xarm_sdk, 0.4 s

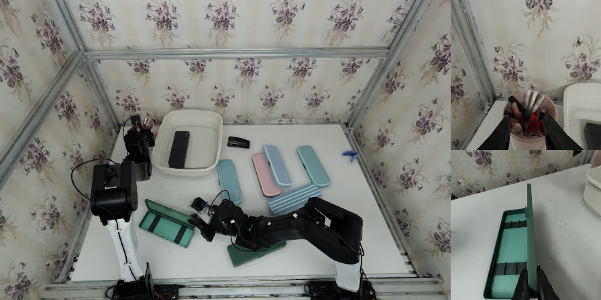R 218 167 83, 35 86 -38, 92 -40 -5, 8. L 580 395 162, 97 22 -8, 22 -97 -9, 33. Camera -147 67 878, 64 -2 -77, -2 -100 1
right.set_servo_cartesian([217.8, 166.9, 82.6, -172.6, -67.5, 59.8])
right.set_gripper_position(77)
left.set_servo_cartesian([580.2, 394.6, 161.5, -133.2, -82.9, -34.0])
left.set_gripper_position(320)

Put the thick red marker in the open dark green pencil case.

right.set_servo_cartesian([217.9, 167.2, 83.2, -172.5, -67.6, 59.8])
right.set_gripper_position(0)
left.set_servo_cartesian([580.4, 395.6, 157.2, -134.8, -82.6, -32.1])
left.set_gripper_position(315)
